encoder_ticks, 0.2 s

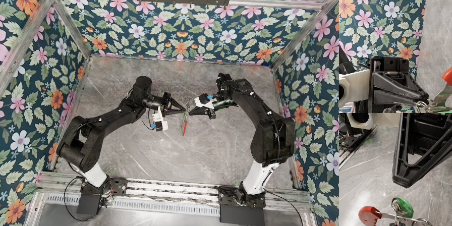R joints 15 115 91 -71 -67 -98, 315 -63 187, -29 88 -38, 95 32 2, 1. L joints -24 103 60 26 73 103, 309 -16 224, -17 -98 -11, -5 12 -99, 0. Camera -2 16 884, 41 2 -91, 7 -100 0
2217,3354,3081,1242,1281,935,1,1772,3222,2729,2342,2875,3225,0

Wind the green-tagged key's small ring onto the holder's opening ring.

2221,3365,3105,1179,1264,906,0,1778,3238,2737,2228,2924,3262,0
